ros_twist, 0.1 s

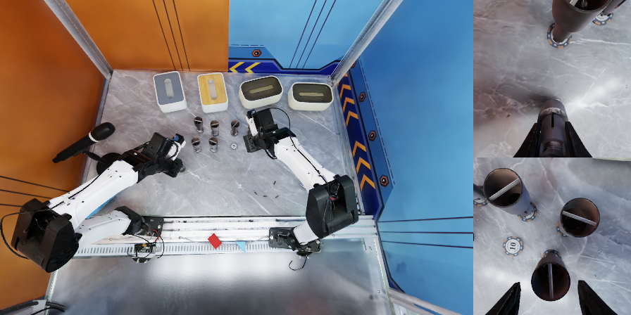R 367 -114 91, 37 21 -91, 45 -89 -2, 60. L 241 182 65, 30 -21 -93, -38 -92 9, 26. Camera 15 -35 849, 34 -2 -94, 9 -99 5

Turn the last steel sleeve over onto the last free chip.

right_twist: {linear: {x: -0.080, y: 0.002, z: 0.150}, angular: {x: 0.77, y: -0.57, z: 0.02}}
right_gripper: {position: 0.060}
left_twist: {linear: {x: 0.009, y: -0.077, z: 0.134}, angular: {x: -0.97, y: 0.12, z: 0.41}}
left_gripper: {position: 0.012}
